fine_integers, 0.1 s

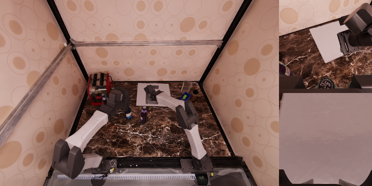R 467 -49 27, 59 -4 -81, -6 -100 1, 53. L 344 147 182, 72 -39 -57, -46 -89 2, 27. Camera -125 62 876, 64 -1 -77, -1 -100 0
46732,-4903,2685,29558,-813,9705,5258,34351,14673,18162,25145,-6031,13109,2676

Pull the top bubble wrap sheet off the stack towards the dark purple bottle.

46255,-5122,2101,29697,-714,9303,5219,37665,16909,20385,25217,-4916,14370,0
